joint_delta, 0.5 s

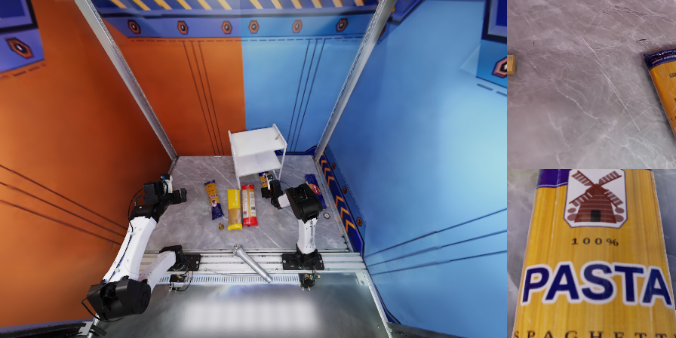R joints 19 115 44 33 4 3, 441 -169 13, 78 19 -60, 24 -97 0, 87. L joints 8 53 48 -38 1 0, 284 343 211, 72 10 -69, 14 -99 1, 96. Camera -127 -67 890, 65 0 -76, -1 -100 -1

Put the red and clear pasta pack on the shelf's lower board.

R511276401387509512501
